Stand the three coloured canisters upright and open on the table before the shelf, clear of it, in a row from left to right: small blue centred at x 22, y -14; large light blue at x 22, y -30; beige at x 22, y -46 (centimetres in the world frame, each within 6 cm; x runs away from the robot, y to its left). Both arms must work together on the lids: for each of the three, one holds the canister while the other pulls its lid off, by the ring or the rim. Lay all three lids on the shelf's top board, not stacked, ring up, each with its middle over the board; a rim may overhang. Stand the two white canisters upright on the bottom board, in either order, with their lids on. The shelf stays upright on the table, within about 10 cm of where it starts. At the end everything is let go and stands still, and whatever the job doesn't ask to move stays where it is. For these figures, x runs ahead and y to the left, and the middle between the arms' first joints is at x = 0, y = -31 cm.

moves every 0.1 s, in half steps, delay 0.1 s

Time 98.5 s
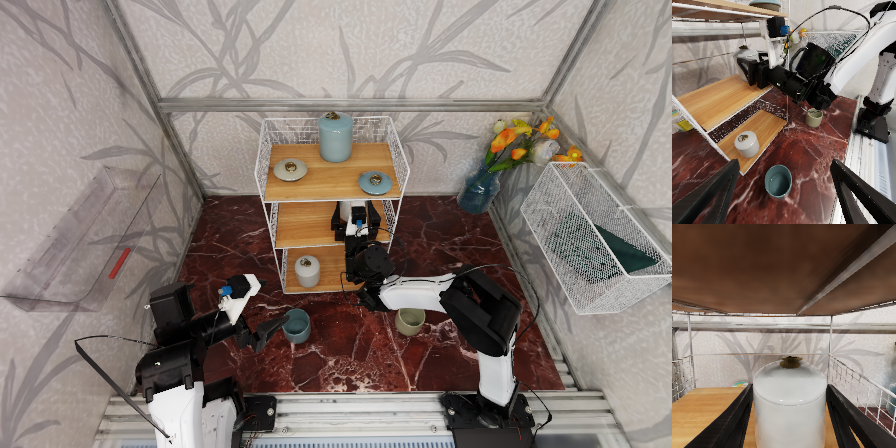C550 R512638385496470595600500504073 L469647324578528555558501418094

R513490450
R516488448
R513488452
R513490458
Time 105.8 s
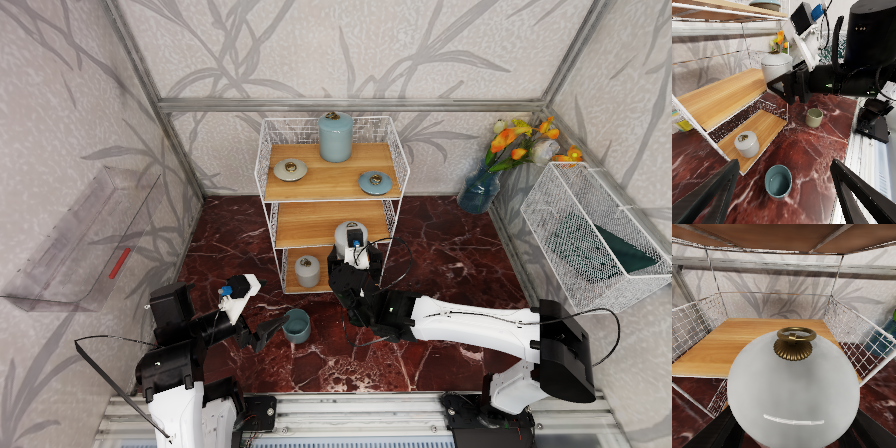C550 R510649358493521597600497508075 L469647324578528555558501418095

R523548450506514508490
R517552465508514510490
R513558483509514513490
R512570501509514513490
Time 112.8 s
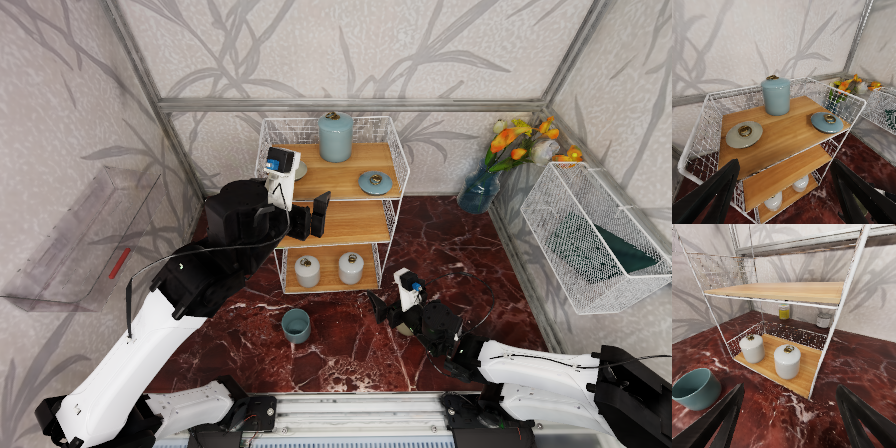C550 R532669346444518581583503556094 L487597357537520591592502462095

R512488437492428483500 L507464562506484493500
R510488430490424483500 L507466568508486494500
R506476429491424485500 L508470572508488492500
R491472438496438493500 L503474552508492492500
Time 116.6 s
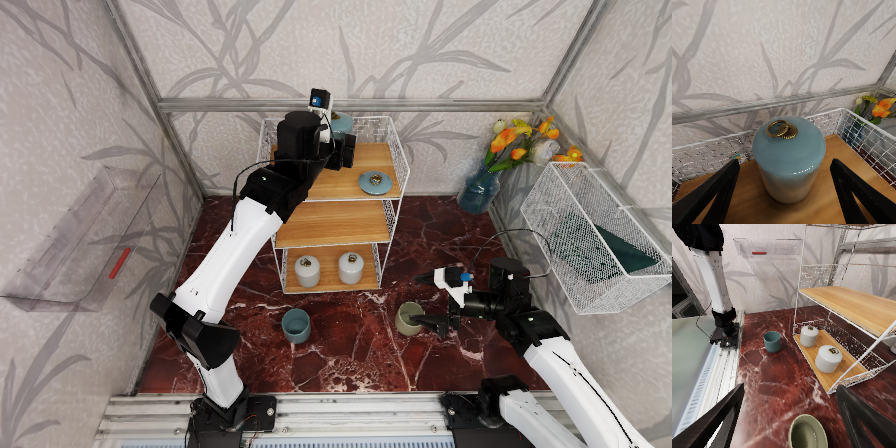C550 R543657329407527525527501596094 L499597400529518594596501471095

L509506515
L510510517
L511516520
L512516518
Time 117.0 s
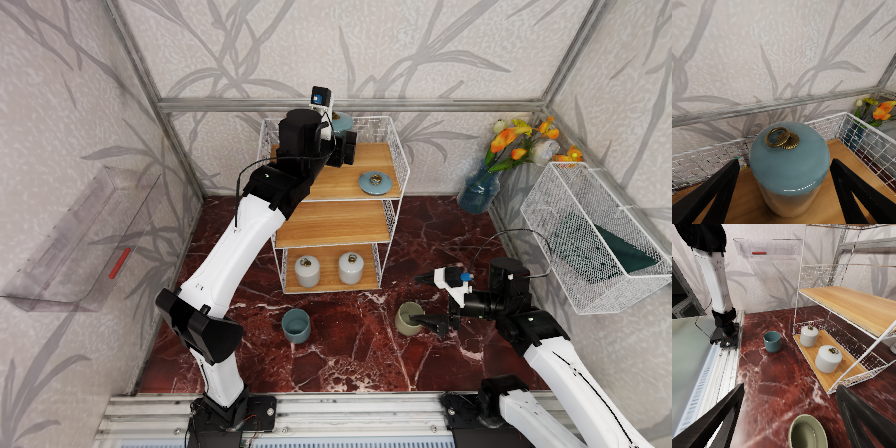C550 R543657329407527525527501596094 L499598403529517594595501470095

L511512515
L509510515
L507510514
L506508510
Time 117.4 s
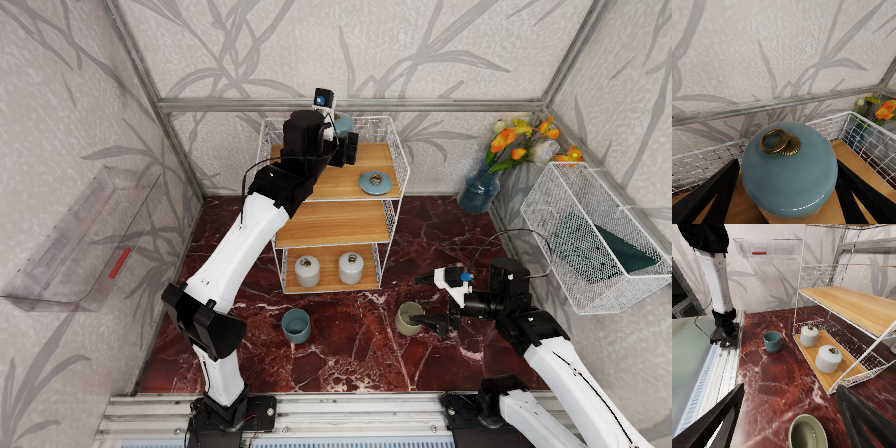C550 R543657329407527525527501596094 L500600405529517594595501470095

L505506505
L506504502
L506504502
L506504502
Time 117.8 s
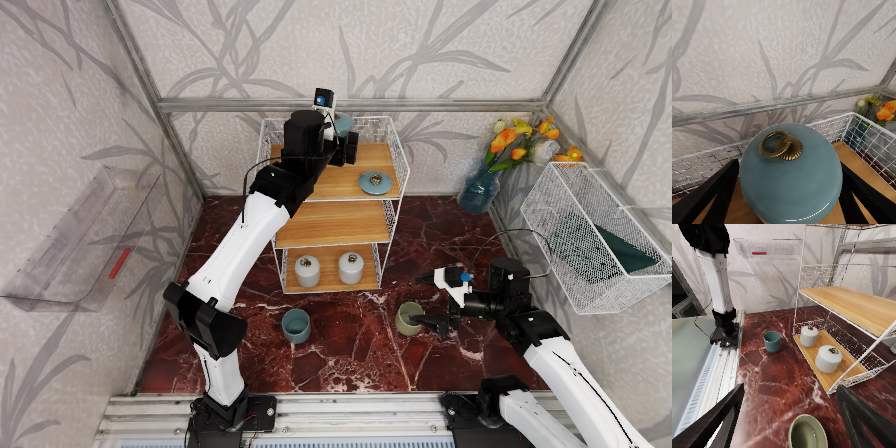C550 R543657329407527525527501596094 L500600405529517594595501470095

L504504501
L504504501
L502502501
hold
hold
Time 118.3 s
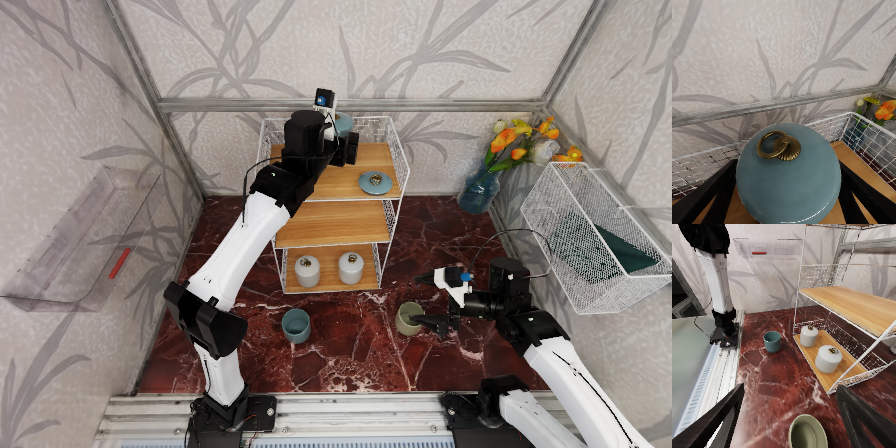C550 R543657329407527525527501596094 L501600405530517594595501469095

hold
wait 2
R501500498500500500460 L500500500500500500467
R501500498500500500460 L500500500500500500467
R501502498500500500473 L500500500500500500483
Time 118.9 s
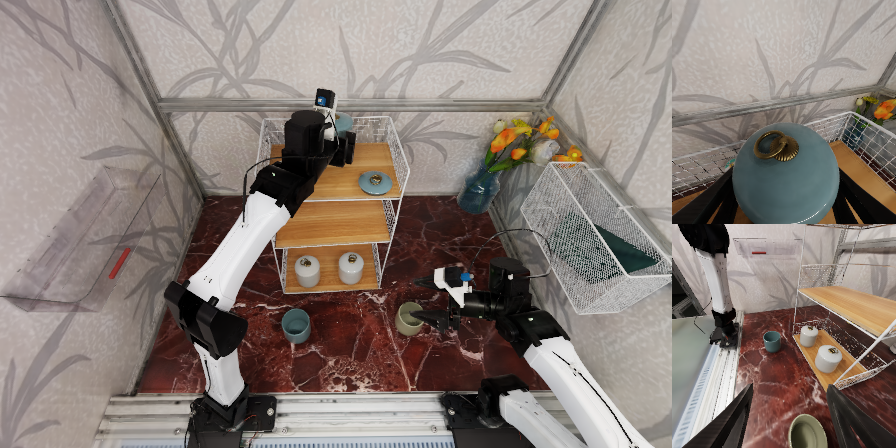C550 R543657329407527525527501596054 L501600405531517594595500469078

R501502498500500500493 L498500499500500500485
R500502500 L498500499500500500485
R500502500 L498500499500498500485
hold
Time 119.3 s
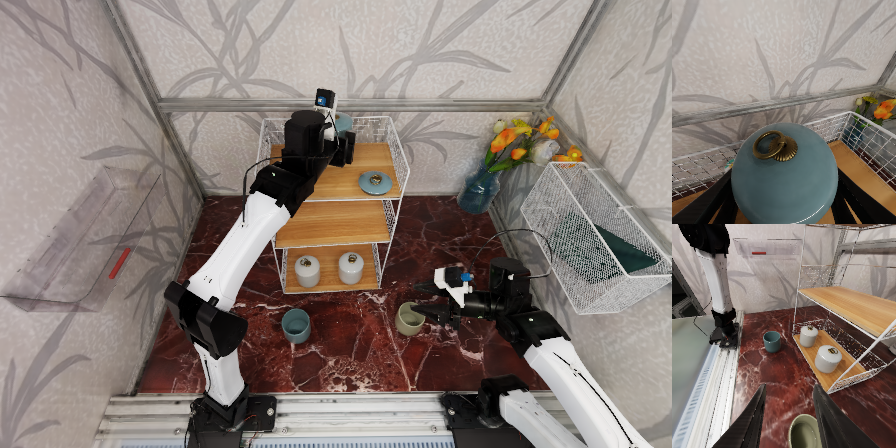C550 R543657329407527526527501596048 L501600405531517594595500469078

hold
R496502501 L494478484
R494502500 L488458468
R491502502 L483438448
R491500502 L476420434
R489500501 L472404425507498496490
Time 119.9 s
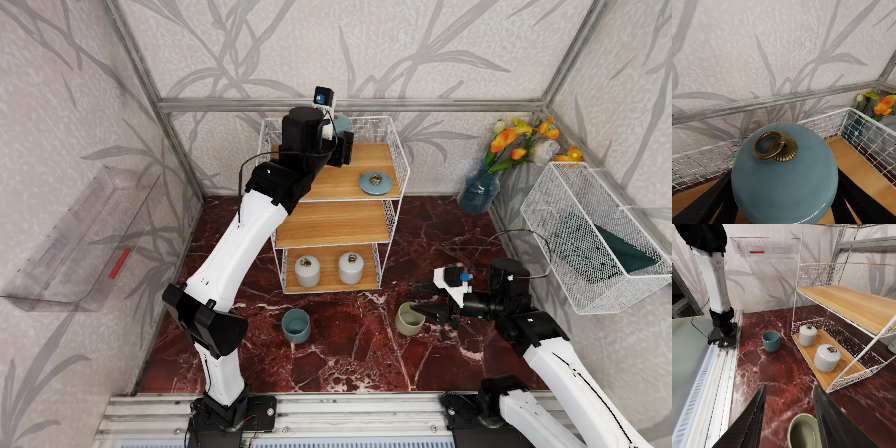C550 R543658330408528527528501596048 L499598402530523593595502469078

R489498501 L469402411510500494490
R491500502 L466406400510500492490
R491498502 L458410390510498492490
R492498500 L462414409513498489490
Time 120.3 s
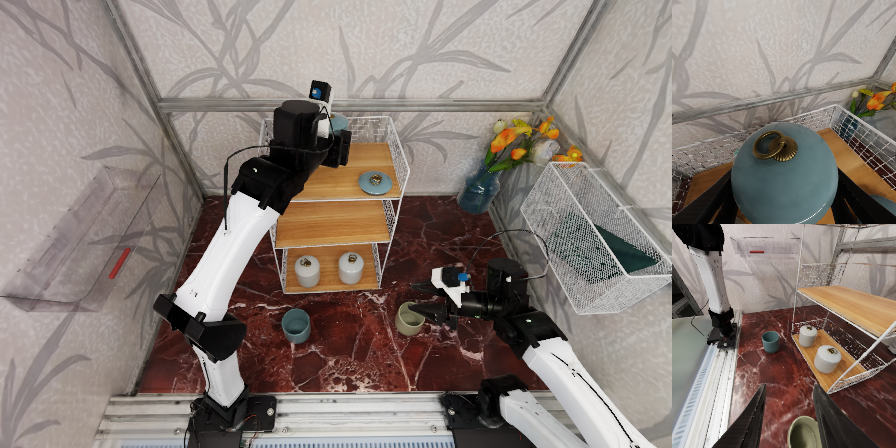C550 R542658330408527527528501596048 L497593392530526592595503468078

R492498500 L458422406516498488490
R492500500 L457436404516496488490
R489500501 L457450396513496491490
R492500500 L467448419513496489490
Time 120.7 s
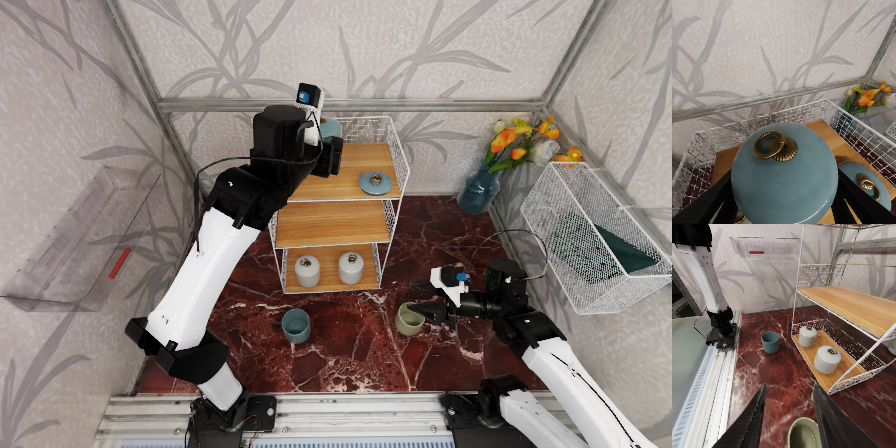C550 R542658330408527527528500596048 L493589379531525592594504467078

R492498500 L465448421514496487490
R491498502 L460456417514494487490
R489500501 L459464404511496488490
R491500502 L464458422512496487490
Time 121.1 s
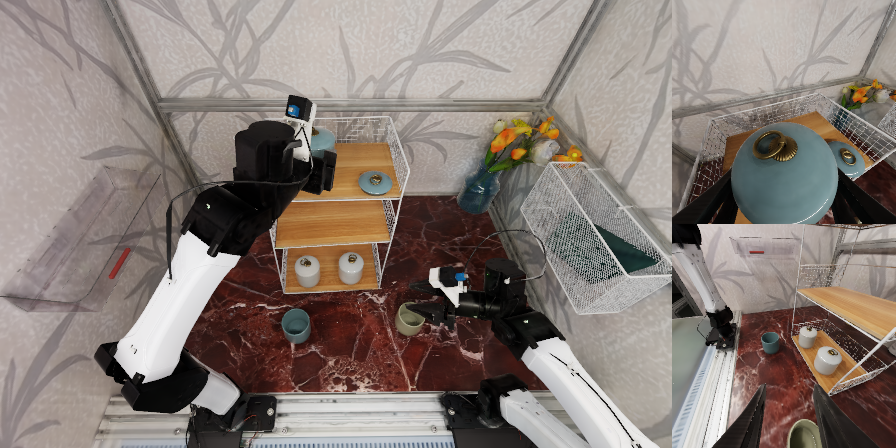C550 R541658330408527527528500596048 L490588368531524592594505467078

R491500502 L458456423512496487490
R491500502 L459468421512496487490
R489500501 L462484409507498489490
R492500500 L467482427507496489490
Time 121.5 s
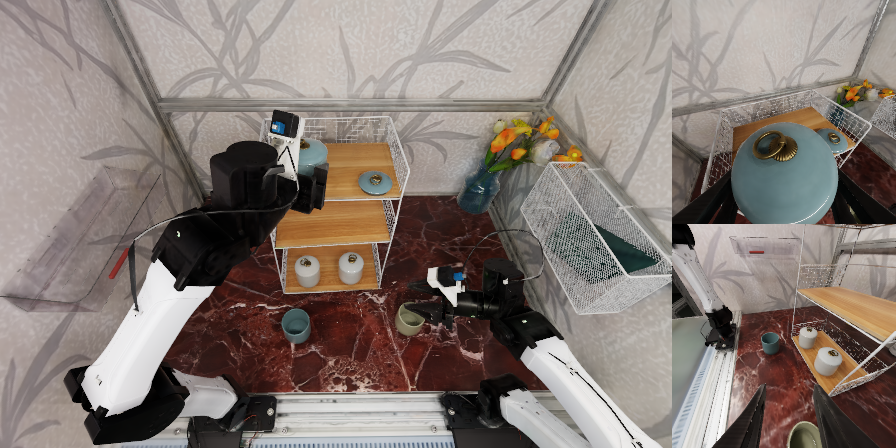C550 R540658331408527527528500596048 L487587356533522592594505465078

R491500502 L475498444507500487490
R491500502 L485524455507504487490
R489500501 L500548454507512489490
R489500501 L513542464510516484490
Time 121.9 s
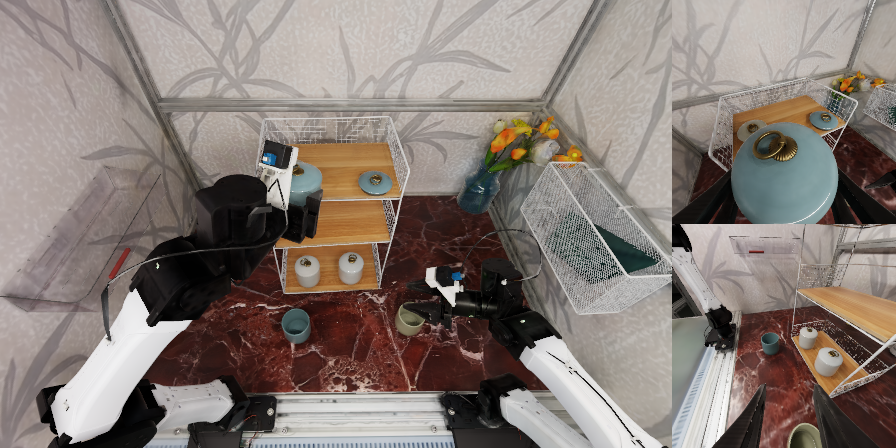C550 R539658331408527527528500596048 L485596348535526590592507462078

R489500501 L521528476514520479490
R489500501 L529522485515522475490
R491500502 L526496488517518475490
R491498502 L528496489516520477490
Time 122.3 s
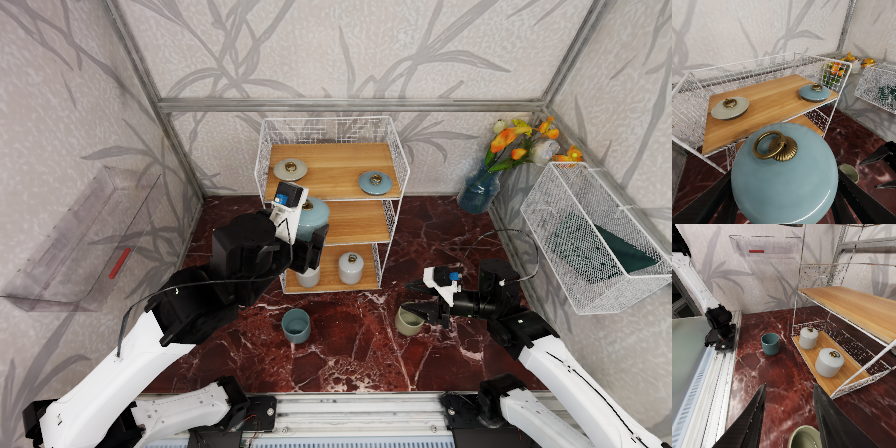C550 R538658331408527527528500596048 L488611345544529585588506453078

R489498501 L528498489519522476490
R487498501 L528516487516524477490
R489498501 L522500487516520479490
R491500504 L528496489518522478490
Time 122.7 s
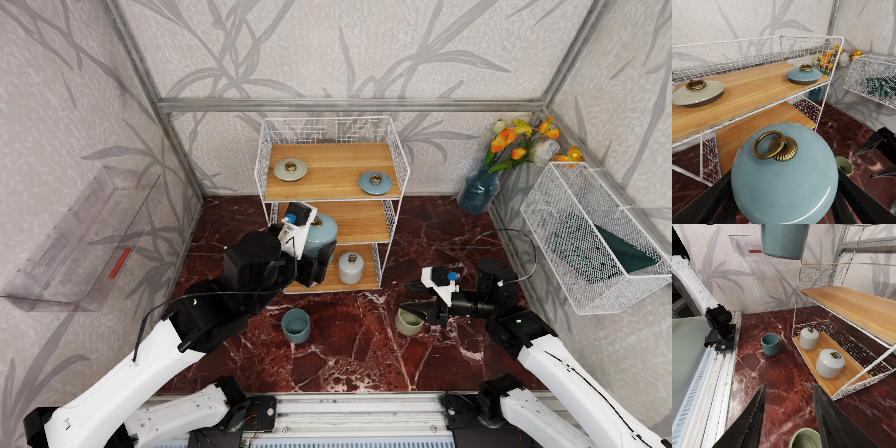C550 R537658331408527527528500596048 L492622344551530580584504445078

R491500504 L532496488519524476490
R489500501 L533512486519526476490
R489498501 L526494486518520478490
R489498501 L530492487518522478490
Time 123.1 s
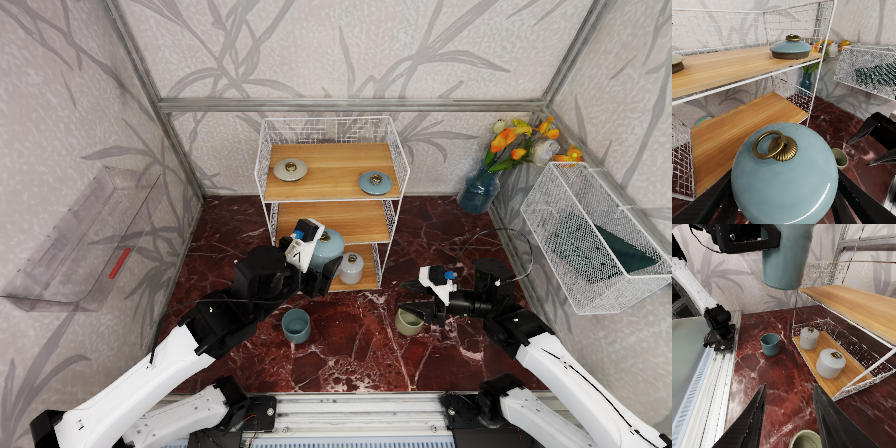C550 R537659332408528526528501596048 L496634343559531575578502438078

R489496501 L532490488521524476490
R489498501 L535506486521526476490
R491498502 L528492487520522478490
R491500502 L530490487520522478490
